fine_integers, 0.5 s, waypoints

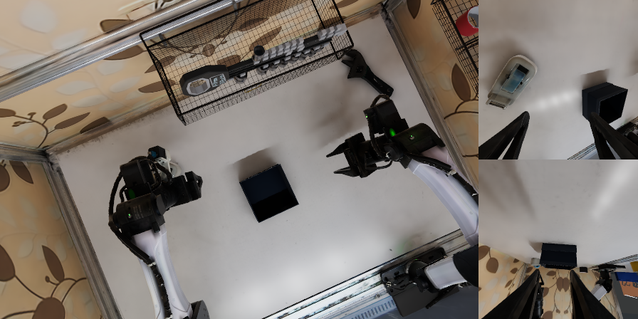R 385 -192 113, 4 60 -80, -100 1 -4, 41. L 492 197 130, 9 -36 -93, -13 -93 34, 83. Camera 451 61 976, 5 -3 -100, -40 -91 0
38523,-19241,11279,-18452,18315,5694,4074,49244,19694,13007,27737,-1529,1532,8332

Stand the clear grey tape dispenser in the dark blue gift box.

38522,-19241,11280,-18384,18440,5705,3980,50892,24928,11039,28573,-7774,2612,8375
